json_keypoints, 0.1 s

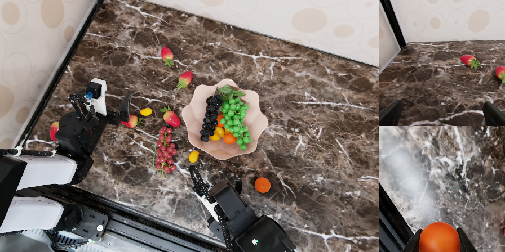R 149 -81 71, 8 18 -98, 91 -41 0, 40. L 363 317 106, 97 7 -23, 6 -100 -7, 94. Camera 156 14 748, 27 9 -96, 33 -94 0
{"right": {"points": [139.3, -103.0, 188.9, 121.7, -68.8, 71.4, 176.1, -93.4, 71.3]}, "left": {"points": [246.2, 309.1, 133.9, 365.8, 260.6, 102.7, 359.5, 374.0, 110.1]}}

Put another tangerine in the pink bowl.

{"right": {"points": [148.0, -99.8, 194.3, 132.3, -67.5, 76.4, 183.6, -89.8, 76.8]}, "left": {"points": [246.2, 309.0, 134.0, 365.9, 260.6, 102.9, 359.6, 374.0, 110.3]}}
